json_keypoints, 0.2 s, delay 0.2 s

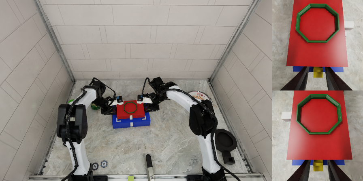R 403 -5 93, -4 57 -82, 100 8 0, 40. L 386 191 95, 5 -56 -82, -100 -9 0, 40. Camera -122 66 886, 65 -1 -76, -1 -100 1
{"right": {"points": [407.7, -72.7, 191.9, 372.7, -7.0, 93.2, 432.3, -2.1, 93.4]}, "left": {"points": [379.5, 258.7, 194.0, 356.0, 188.4, 95.0, 415.6, 193.6, 95.2]}}

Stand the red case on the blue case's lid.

{"right": {"points": [407.1, -72.5, 187.6, 377.3, -5.7, 89.5, 425.7, -1.6, 89.5]}, "left": {"points": [378.5, 259.2, 188.6, 359.1, 189.3, 89.9, 408.3, 193.7, 89.4]}}
